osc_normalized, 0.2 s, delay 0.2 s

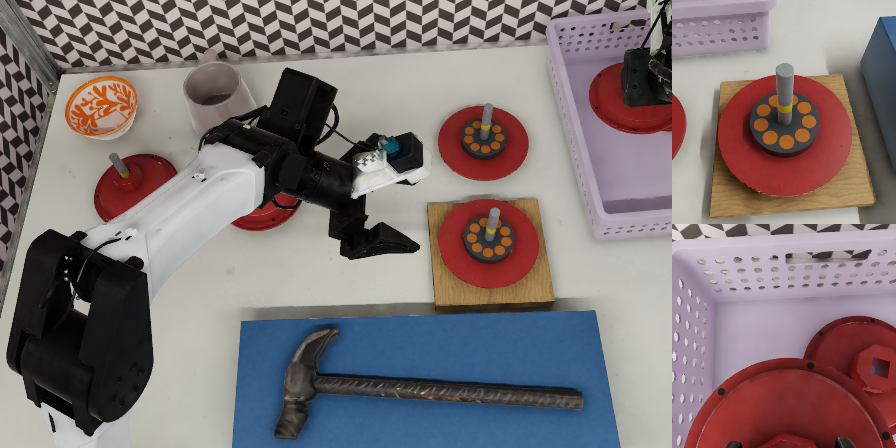R 592 -302 131, 67 4 -74, 7 -100 1, 38. L 389 -1 130, -1 -81 -59, -100 0 3, 91. Camera -3 -6 847, 46 11 -88, 6 -99 -10

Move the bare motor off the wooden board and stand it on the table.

[-0.007, -0.001, -0.115, 0.002, 0.008, 0.001, 1.00, 0.004, -0.106, -0.078, -0.002, -0.003, 0.001, -0.93]
